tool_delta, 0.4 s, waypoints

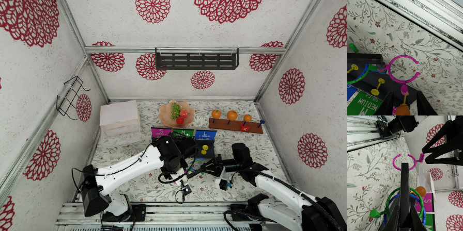R 147 741 277, -96 29 -1, -27 -88 39, 14. L 10 701 247, 10 99 6, -88 12 -46, 32. Camera 894, 0 78 63, 100 0 0

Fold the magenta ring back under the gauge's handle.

R500500500500500500486 L501498512502501500501
